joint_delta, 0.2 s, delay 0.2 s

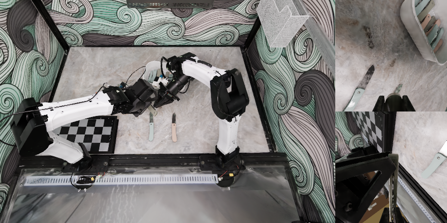R joints 30 112 86 -74 -58 5, 220 -12 160, -50 69 -53, 7 -58 -81, 6. L joints -55 85 59 -35 -17 -93, 245 38 138, 52 -22 -83, 53 -68 51, 21. Camera -174 -45 847, 47 -2 -88, -1 -100 1

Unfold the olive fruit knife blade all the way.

R501507507507504505499 L500500500500500500479
